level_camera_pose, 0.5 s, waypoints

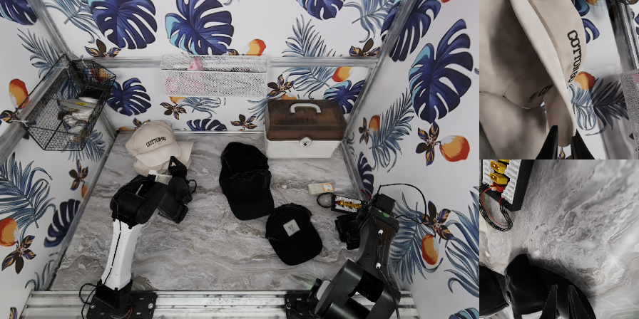R 336 796 326, -11 93 35, 24 36 -90, 12. L -273 779 622, -37 -10 92, 24 -97 -1, 14. Camera 884, 0 78 63, 100 0 0
R584699332489593535524536410012 L432695406463490592524403499014

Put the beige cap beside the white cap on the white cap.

R584699332489593535523536410011 L432701405464495593529405507029
